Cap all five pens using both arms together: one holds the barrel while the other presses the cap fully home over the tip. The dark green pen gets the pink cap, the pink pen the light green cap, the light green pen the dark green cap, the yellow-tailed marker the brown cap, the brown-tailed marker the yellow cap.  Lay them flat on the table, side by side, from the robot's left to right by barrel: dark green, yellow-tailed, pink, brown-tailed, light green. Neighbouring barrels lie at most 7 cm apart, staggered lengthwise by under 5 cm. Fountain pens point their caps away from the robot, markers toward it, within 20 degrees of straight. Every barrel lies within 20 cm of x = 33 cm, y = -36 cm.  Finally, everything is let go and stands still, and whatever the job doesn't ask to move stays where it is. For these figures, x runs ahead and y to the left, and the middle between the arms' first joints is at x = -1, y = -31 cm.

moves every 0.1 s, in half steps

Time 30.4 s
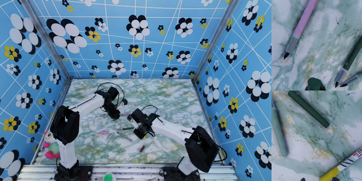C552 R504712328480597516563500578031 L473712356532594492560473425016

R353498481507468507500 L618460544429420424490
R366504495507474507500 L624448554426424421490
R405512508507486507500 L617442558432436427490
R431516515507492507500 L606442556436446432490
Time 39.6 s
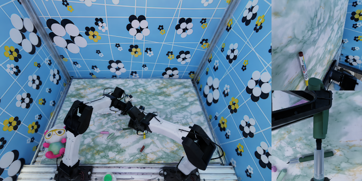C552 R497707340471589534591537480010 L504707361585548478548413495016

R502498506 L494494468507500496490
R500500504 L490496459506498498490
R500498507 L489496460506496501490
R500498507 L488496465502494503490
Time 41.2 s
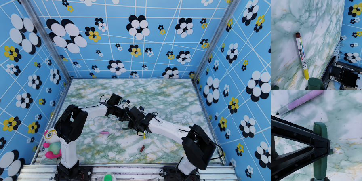C552 R497707339471589534591537481010 L502707351587546482546411494016

R502498511 L504496514500504504490
R500500504 L502498511
L500500507
R495502492 L496504500493500504490
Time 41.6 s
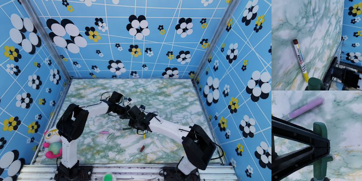C552 R498707342472588538591537480010 L503706353586547481546412490016

R494504487 L496506498492500503490
R494504487494498502490 L496506498492498503490
R494504487496498500490 L496506498492498503490
R494504487 L496506498492498503490
R495504489 L496506498492498503490
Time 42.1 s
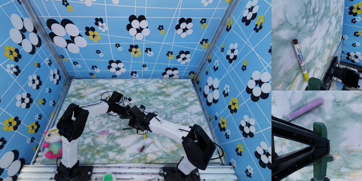C552 R498707342472588538590538479010 L503706353586547481546412490016

R499504491 L496506498492498503490
R500504493 L496504498494498502490
R498504494 L497504499
R500502496
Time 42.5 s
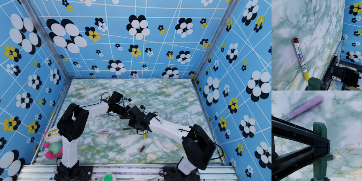C552 R498707341472589537590538478010 L503706353586547480546412491016

R500502496
R501502497
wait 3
L499502498498498501517
L498502497498498501517
L498502497501500502514
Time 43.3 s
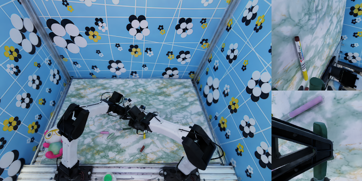C552 R497707341471588537590538478010 L503706352586547479547412496031

R502502496 L497500499506502501500
R525508498500494488490 L479488516509504499500
R549512502502490480490 L464478532511504498500
R598522505501480461490 L435474539536514508500
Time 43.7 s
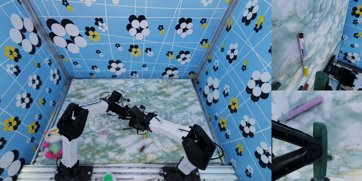C552 R499707342473589537592535481010 L500706354585549478550413499031

R638532505502472447490 L413478534559524519500
R658546502498468440490 L397496494580542537500
R656560492494466438490 L388504462596558551500
R616574486490468450490 L384500443602576556510
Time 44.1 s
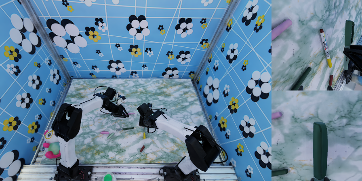C552 R519712346491593537599513491010 L486706353572567483560427468034

R583584481490472461490 L379504437601586562510
R548576482491480475490 L378516438589598567506
R527572487493486485490 L377526436580604570500
R518552491495492492490 L379528437568612573500
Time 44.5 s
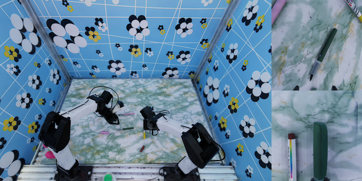C552 R526721344498594534600502499010 L470708343543590489553465423042

R516534492496496493490 L379526439558616572500
R514524491494498494490 L391524451546608565500
R516524488494498494490 L400524461537600559500
R518524487493498493490 L425526479528576544500
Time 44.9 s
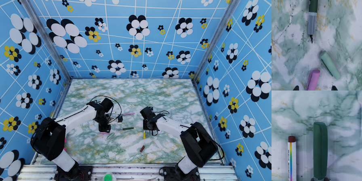C552 R525721345498593536600502500010 L456714333511599493518492402042

R519524485493498493490 L447528491520558532500
R516522485491500494490 L467516504516538518500
R513516487494500494490 L483504511515528509500
R507506493 L492494514514520503500
